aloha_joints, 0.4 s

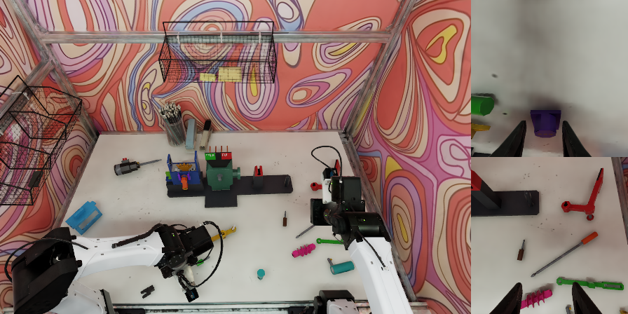R joints 0 53 50 -50 1 0, 257 -309 184, 62 -1 -79, -1 -100 0, 50. L joints -60 88 47 -48 -16 93, 160 120 26, 24 12 -96, -47 88 0, 37. Camera -129 -56 880, 64 0 -77, -1 -100 0
[-1.045, 1.542, 0.828, -0.837, -0.279, 1.615, 0.40, 0.001, 0.917, 0.880, -0.872, 0.013, -0.005, 0.54]

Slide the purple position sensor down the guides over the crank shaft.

[-1.039, 1.550, 0.827, -0.832, -0.279, 1.615, 0.40, 0.001, 0.917, 0.880, -0.872, 0.013, -0.005, 0.54]
